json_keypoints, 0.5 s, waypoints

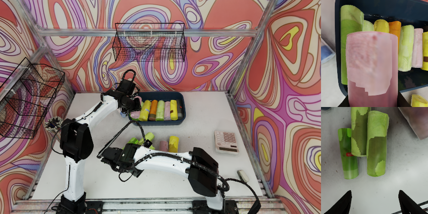R 177 64 123, 39 5 -92, -59 -75 -29, 70. L 486 76 135, 42 -25 -87, -1 -96 27, 41. Camera -119 -61 885, 63 0 -77, -1 -100 0
{"right": {"points": [130.3, 58.3, 233.1, 203.4, 97.9, 135.6, 150.3, 30.2, 109.7]}, "left": {"points": [436.0, 106.3, 239.5, 486.2, 46.8, 143.2, 486.6, 105.9, 126.4]}}

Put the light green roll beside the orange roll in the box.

{"right": {"points": [131.5, 55.8, 231.8, 205.8, 91.3, 133.6, 152.2, 23.1, 109.6]}, "left": {"points": [440.3, 108.7, 238.6, 491.7, 68.3, 137.5, 491.8, 87.5, 131.8]}}
